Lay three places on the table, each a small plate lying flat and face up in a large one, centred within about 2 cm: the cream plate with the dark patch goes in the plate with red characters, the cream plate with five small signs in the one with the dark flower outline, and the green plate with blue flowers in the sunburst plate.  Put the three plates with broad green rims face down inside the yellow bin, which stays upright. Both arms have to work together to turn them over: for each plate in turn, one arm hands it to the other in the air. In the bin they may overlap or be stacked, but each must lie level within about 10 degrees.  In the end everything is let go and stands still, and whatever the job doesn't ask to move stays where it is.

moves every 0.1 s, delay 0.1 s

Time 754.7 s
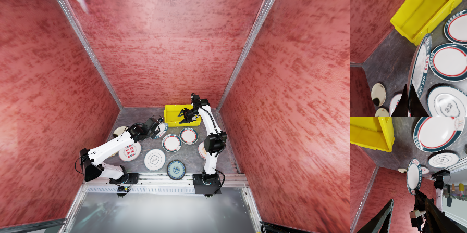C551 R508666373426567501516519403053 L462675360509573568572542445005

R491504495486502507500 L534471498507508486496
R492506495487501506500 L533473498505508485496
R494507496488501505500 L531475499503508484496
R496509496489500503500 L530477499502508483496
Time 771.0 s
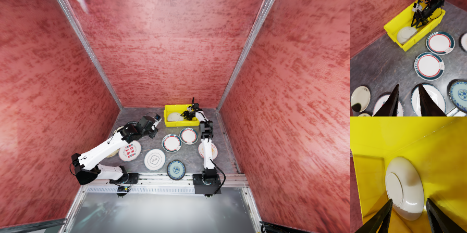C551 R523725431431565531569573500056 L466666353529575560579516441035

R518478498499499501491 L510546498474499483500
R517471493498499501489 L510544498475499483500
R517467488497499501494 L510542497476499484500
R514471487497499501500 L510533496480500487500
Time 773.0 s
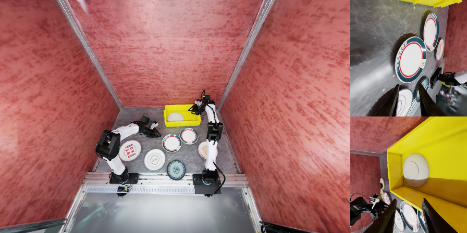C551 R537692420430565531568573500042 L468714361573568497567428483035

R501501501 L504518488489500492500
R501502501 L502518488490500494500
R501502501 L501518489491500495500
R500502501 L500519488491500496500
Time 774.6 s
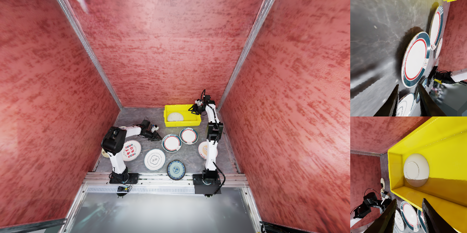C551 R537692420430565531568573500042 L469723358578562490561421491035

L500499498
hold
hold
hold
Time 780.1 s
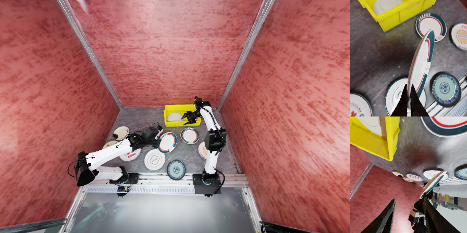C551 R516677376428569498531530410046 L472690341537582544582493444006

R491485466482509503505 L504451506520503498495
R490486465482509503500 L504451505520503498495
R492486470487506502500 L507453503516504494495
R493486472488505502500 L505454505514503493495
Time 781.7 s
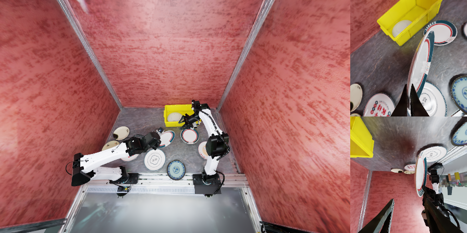C551 R509672362424564490513501401051 L470679341526571566577525442006

R500493488 L508469502505502488495
R500496491 L508480502503502491495
R500500495 L507493501501502495495
R500502498 L506501500
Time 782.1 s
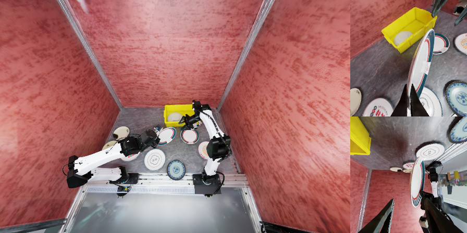C551 R509669359423563490513501401051 L471670342534564569579520443006

L504503499
L502504499
L501504500
L500504500
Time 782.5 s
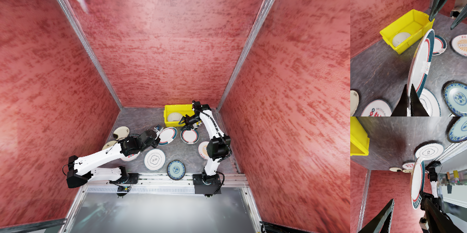C551 R509669359423563490513500401051 L472670342536564568579519441006

L500504500
L500504500
L499504500
L499503500
L499502500
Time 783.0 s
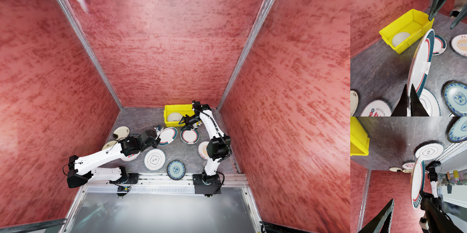C551 R509669359423563490513500401051 L472671342535564568579519441006

L499502500
L499502500
L499502500
L499502500
L499502500
L499502500
L499502500
L499502500
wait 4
R491506498500500499500
R483510496
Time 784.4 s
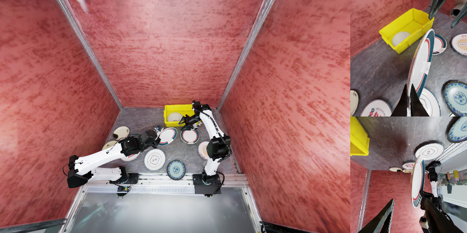C551 R509670359423563489513500401051 L472671342535564568579519441006

R483509496501500498500
R485505499503501498492
R489500501505503498492
R490501501505503498500
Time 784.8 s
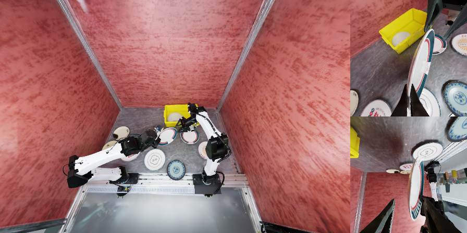C551 R503675356424564486515496401044 L472671342535564568579519441006

R491501501505502498500
R495499503505502498500
R497499503504502499490
R497499503504502499490
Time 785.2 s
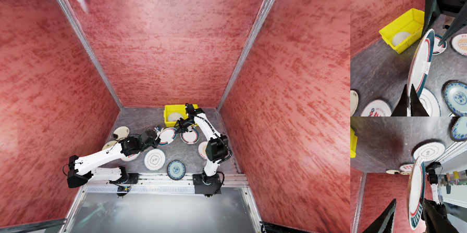C551 R500676356425565487515497401042 L472671342535564568579519441006

R496500501504502499495
R494500501504502499500
R495499501504502499500
R498497503504501499500
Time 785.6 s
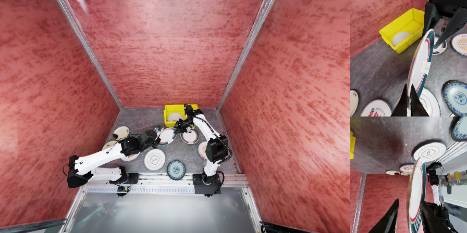C551 R498678355425565487514496401034 L472671342535564568579519441006

R500495503504501499500
R501495503504501500500
R501495503504501500500
R501495503504501500500
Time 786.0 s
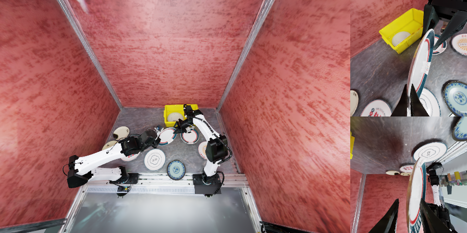C551 R497678355425565487514497401034 L472671342535564568579519441006

R502495502503501499500
R502496501
R501498501
hold
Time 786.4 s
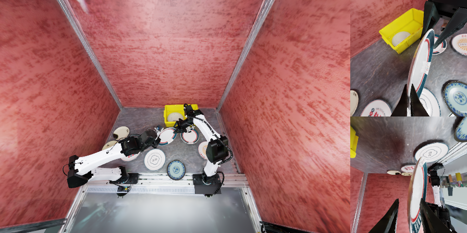C551 R498677356426566490513499401034 L472671342535564568579519441006

hold
hold
R500498500500500501466
R500498500500500501466
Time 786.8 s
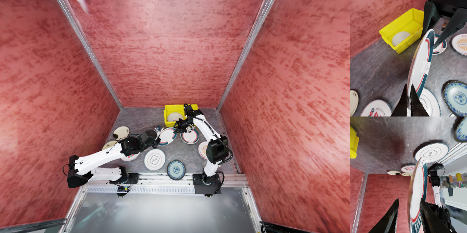C551 R498677356426566490513499401014 L472671342535564568579519441006

R500498500500500501487
R500498500500500501495
R500499500500500501495
R500499500500500501495
R498493499501500503495 L500500499500500501525
R496488497501499505495 L500500499500500501525
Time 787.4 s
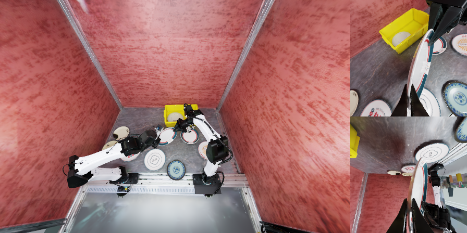C551 R498677356426566490513500401006 L472671342535564568579519441011

R496488497501499504495 L495491489500500501522
R496489497501499504495 L490483479499500501505
R501486507508498506495 L482480476497499498505
R505481516515496509495 L475480479495497495500
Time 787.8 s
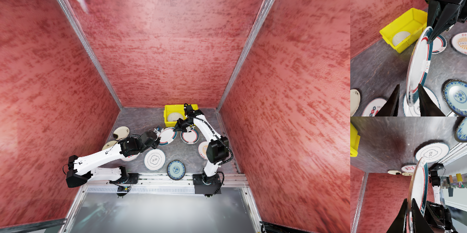C551 R498677356426566491513501401006 L472668338536564568578520440034

R508477524522494511495 L468497492490494491500
R510475530527492512495 L466514503485493489500
R509475532529491512495 L472529510480493486500
R507476533530490512495 L482538509477496484500
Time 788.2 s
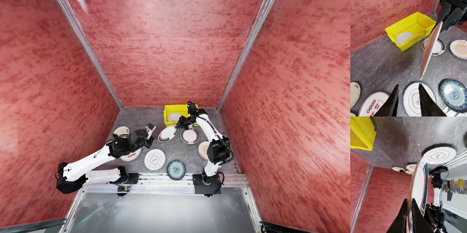C551 R502673362422563499515517403006 L461666340536564568585509447035

R506479536530490511495 L498537508477498481500
R506482539530490511495 L507533509478498478500
R505486542530490510495 L518531510479498477500
R506490545530490509495 L523532512479498477500
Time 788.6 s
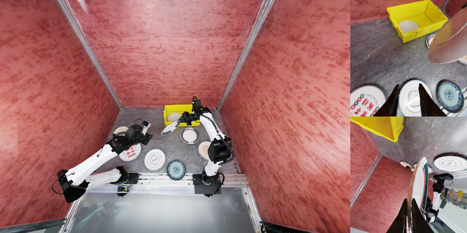C551 R507667373417555512519547414006 L455679347540572557589484458035

R506492547530490509495 L530532513479497477500
R506491548531490509495 L533530514479496476500
R502492535525491507495 L528519508485498481500
R501492533524492507495 L530516508486497482500
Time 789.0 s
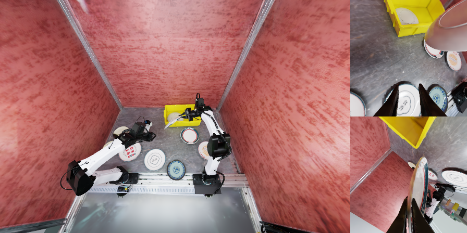C551 R510667386414548519521566428006 L462690352549574546587462469035

R502492534524492506495 L533516508486496482500
R502492534523492506495 L532518509485496484500
R504495538523493506495 L535520508485496485500
R504497537523493506495 L539518508485496484500
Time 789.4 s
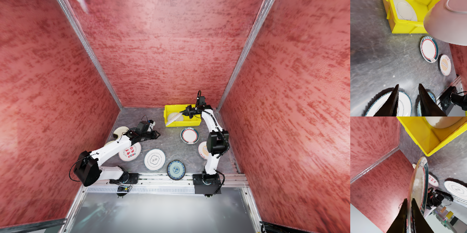C551 R512666394412542523521578441006 L469697356555573540583448480035

R504496537523493506495 L542516509486496484500
R504496537524493505495 L546514510486497484500
R504495537524493505495 L548509512487496484500
R504496537525493504495 L551505513488496483500
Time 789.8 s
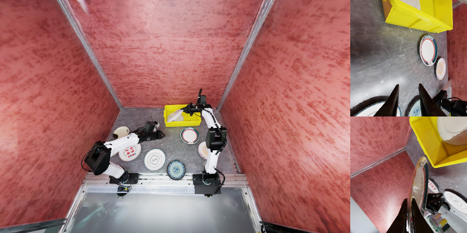C551 R513667403410536526521586453006 L478705359560572534579439491035

R503496529520494504495 L540501508491497486500
R503498529520494504495 L539503506490498487500
R504498531521494504495 L541504507489498488500
R504499536523493504495 L549508509488498487500
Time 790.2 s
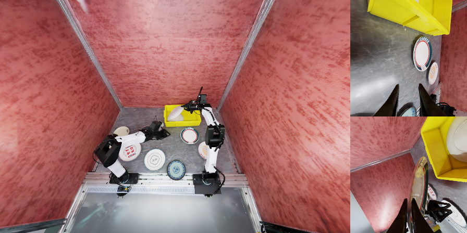C551 R515667413409529528520593469006 L491708364566568531571430501035

R504500530520494503495 L539507504490499489500
R504504528519495502495 L538509502490499490500
R503506527519495502495 L538508503490498490500
R502506528520495502495 L542509505490499490500
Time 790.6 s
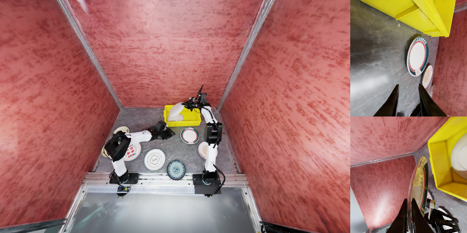C551 R516669421408524529520596482006 L502713367570565529566425509035

R503506525518495502495 L534509501491500492500
R502511518514496502495 L524510498492500494500
R501513513512496502495 L516510497494500495500
R499514510511497501495 L514511497495501496500
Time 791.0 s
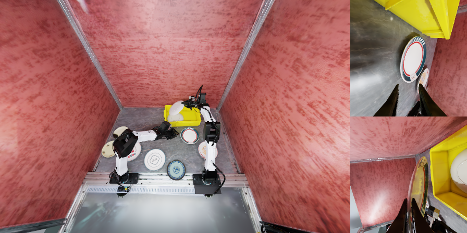C551 R516672427407521530519598491006 L509716368573563527561422515035

R499517508508497501495 L512512496496502496500
R499521508506497501495 L511511495496502497500
R499523507505497501495 L511509495496503497500
R499524507504497501495 L510510494496503498500
